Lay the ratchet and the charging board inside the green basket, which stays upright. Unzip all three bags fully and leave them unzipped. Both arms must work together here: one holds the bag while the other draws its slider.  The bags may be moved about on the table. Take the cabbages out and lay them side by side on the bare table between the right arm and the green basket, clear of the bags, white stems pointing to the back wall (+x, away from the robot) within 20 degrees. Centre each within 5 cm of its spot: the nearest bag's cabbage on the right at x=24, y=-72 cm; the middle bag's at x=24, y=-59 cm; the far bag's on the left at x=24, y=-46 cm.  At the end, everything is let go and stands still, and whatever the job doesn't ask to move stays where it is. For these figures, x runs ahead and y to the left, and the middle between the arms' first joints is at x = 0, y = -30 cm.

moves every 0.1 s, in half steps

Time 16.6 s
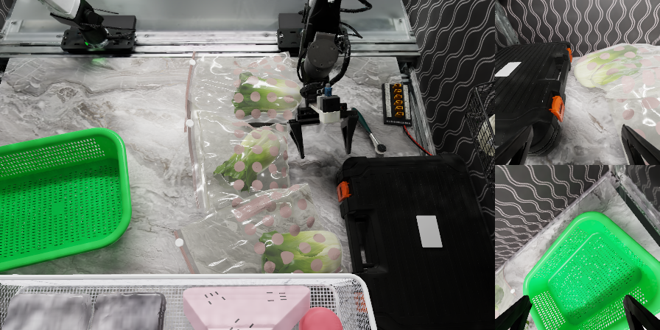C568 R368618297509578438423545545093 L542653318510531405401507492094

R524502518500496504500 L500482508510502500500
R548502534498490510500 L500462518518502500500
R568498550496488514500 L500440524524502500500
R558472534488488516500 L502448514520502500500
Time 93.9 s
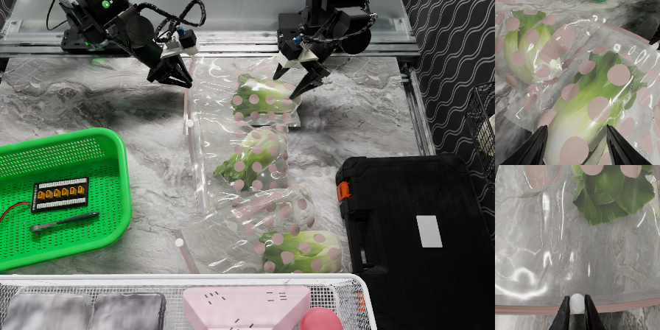C568 R464668374570569481496477403015 L523658366436564457442497582063

R500508422498488496500 L510524516512496494500
R498510422498490496500 L510524516512498494500
R498510422500490496500 L510524516512498494500
R498512428500490496500 L508524516512496494500
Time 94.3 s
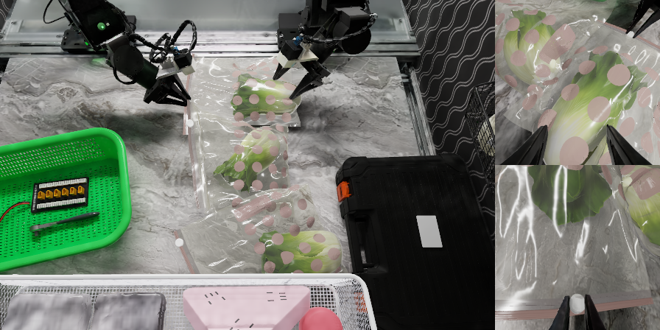C568 R464668360573566482496477403015 L523658366436564457442497582063

R498512436500490496500 L508524516512498494500
R498514452500490498500 L510524516512496494500
R498514464502492500500 L510524516512496494500
R498514474502492500500 L508524516512496494500
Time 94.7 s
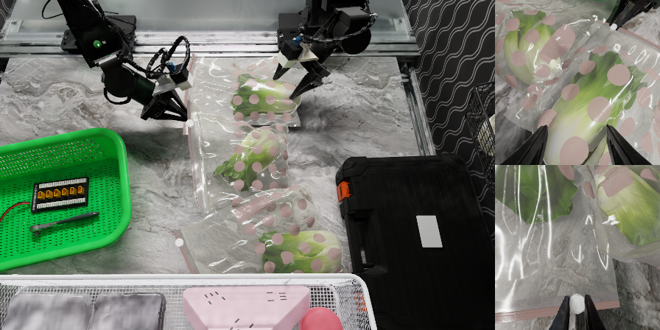C568 R464668350575563482496476403015 L523658366436564457442497582063

R498516480502492502500 L508524516512496494500
R498516484504492502500 L510524516512496494500
R498516488504494502500 L510524516512498494500
R498516490504494502500 L508524516512498494500
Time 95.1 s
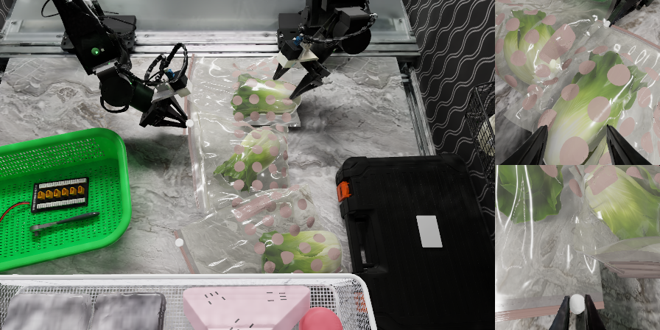C568 R464668346576563482496476403015 L523658366436564457442497582063

R498516492504494502500 L508524516512496494500
R498518490504494502500 L508524516512496494500
R498518492504494502500 L510524516512496494500
R498518496504496502500 L510524516512498494500
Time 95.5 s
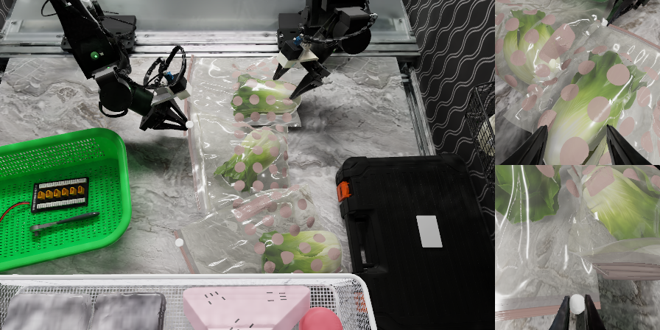C568 R465668345577562483498476403015 L523658366436564457442497581063

R496518500504496504500 L508524516512498494500
R496518500504498504500 L508524516512498494500
R496518500504498504500 L508524516512498494500
R496518500504498504500 L510522516512498492500
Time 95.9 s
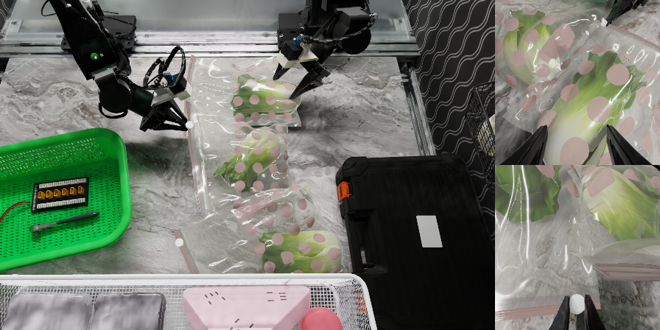C568 R465668344577562484498476403015 L523658366436564457442497582063

R496518502 L510524516512498492500
R494518504504500504500 L510524516512498492500
R494518504504500506500 L510524516512498492500
R494516504504500506500 L510524516512498492500
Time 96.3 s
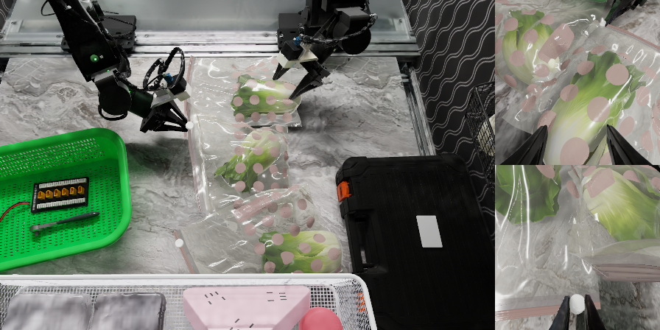C568 R465668344578561484499476403015 L523658366436564458442497582063

R494516504504502506500 L510524516512496492500
R492516504504502506500 L510524516512496492500
R492516504504502506500 L510524516512496492500
R492516504504502506500 L510524516512496492500
R494516506504502506500 L510522516512496492500
R494516506504502506525 L510524516512496492500
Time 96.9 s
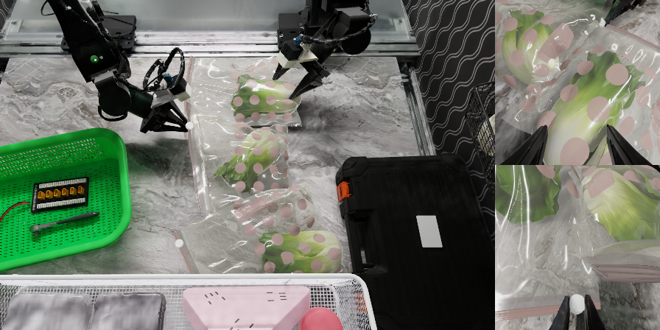C568 R465668344578561484499476403019 L523658366436564458442496582063

R492516506504502506525 L510524516512496492500
R492514506504502504516 L510522516512496492500
R496502506 L510524516512496492500
R500492506 L510524516512496492500
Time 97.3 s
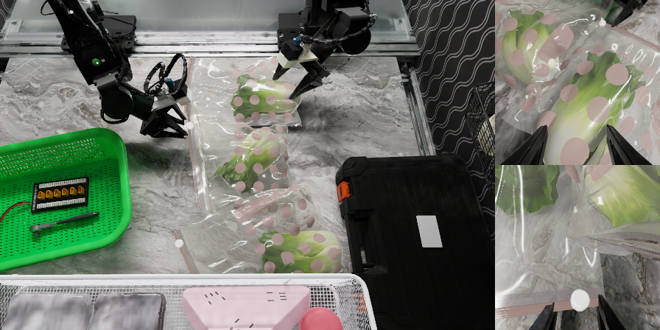C568 R464671343575564484499478403039 L523658366436564458442496582063

R502492506 L510522516512496492500
R482454510498498488500 L510522516512496492500
R462416514498496478500 L510524516512496492500
R466432542506496466491 L510524516512496492500
R486464564516494458491 L510522516512496492500
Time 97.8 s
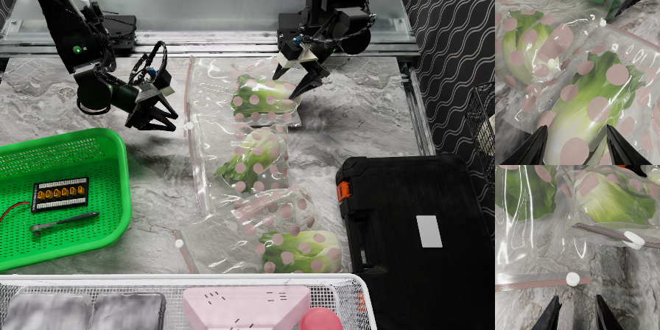C568 R458663346580558482494478403034 L523658366436564458442497582063

R502520584528494464486 L510522516512496492500
R510538580532496468491 L510524516512496492500
R514524550522500472495 L510524516512496492500
R532516538516500478500 L510524516512496492500
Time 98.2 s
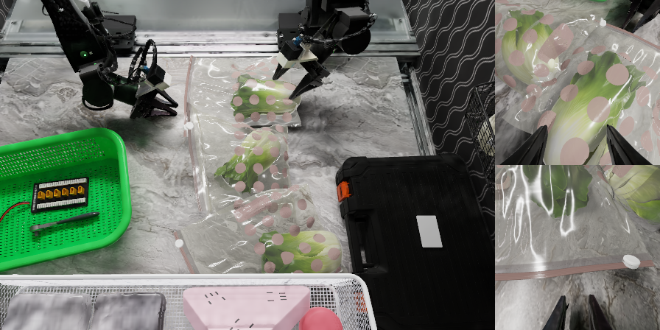C568 R456673359585552491492496400023 L523658366436564458442497582063

R552512534512498482500 L510524516512496492500
R562516540516494490500 L510524516512496492500
R560524544522492498500 L510524516512496492500
R544486524516496500500 L510524516512496492500
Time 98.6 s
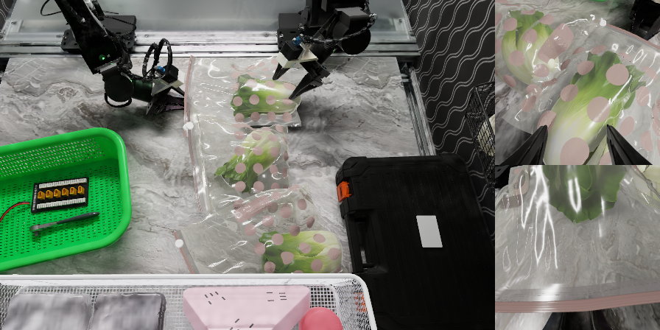C568 R464677367587550500497506400023 L523658366436564458442497582063

R530450506510500500500 L510522516512496492500
R520416492504504500500 L510524516512496492500
R522390484498506496500 L510524516512496492500
R528384484498506496500 L510524516512496492500
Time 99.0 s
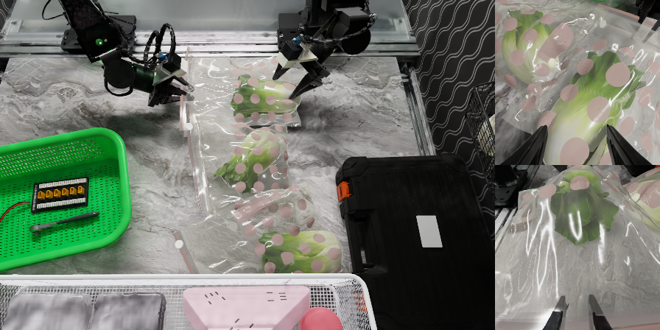C568 R467664366587549499496506400023 L523658366436564458442497582063

R532392490500504498500 L510524516512496492500
R540402494 L510522516512496492500
R548404494502504500500 L510524516512496492500
R558404496 L510524516512496492500
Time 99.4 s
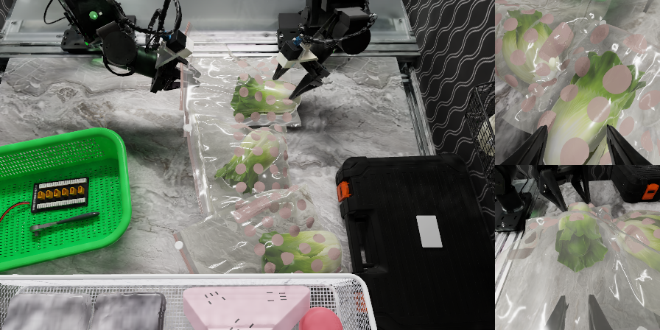C568 R474649365588548498496505400023 L523658366436564458442497582063

R562406496500504496500 L510524516512496492500
R566408494500506496500 L510522516512496492500
R570408492498506496500 L510524516512496492500
R578412492498506496500 L510524516512496492500
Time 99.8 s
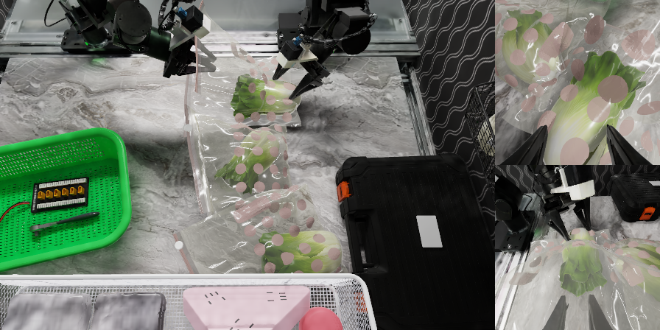C568 R485636365588547498496503400023 L523658366436564458442497582063

R584418492498506496500 L510522516512496492500
R586438494500506498500 L510522516512496492500
R586450494500506498500 L510524516512496492500
R568462492 L510524516512496492500
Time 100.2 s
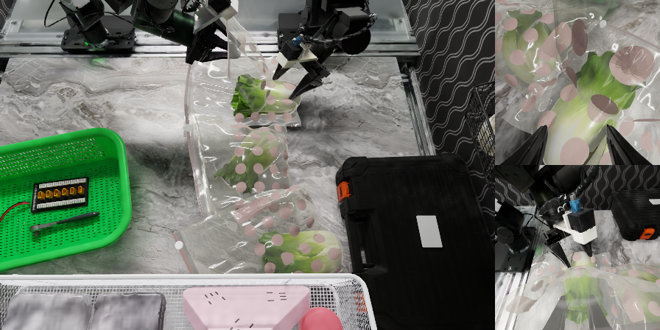C568 R498627366589546498496503400023 L523658366436564458442497582063

R568462498498500494500 L510524516512496492500
R574458504496496492500 L510522516512496492500
R576456506494494490500 L510522516512496492500
R528472500494496492515 L510524516512496492500
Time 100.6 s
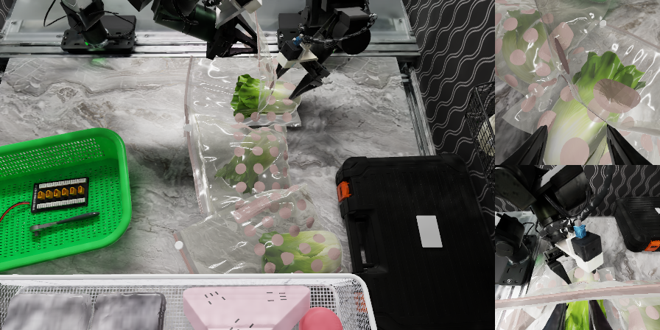C568 R507625367589546500499502400026 L523658366436564458442497582063

R474490492494500494515 L510524516512496492500
R456494490496502494509 L510524516512496492500
R448510490494500496522 L510522516512496492500
R452514490492498496522 L510524516512496492500
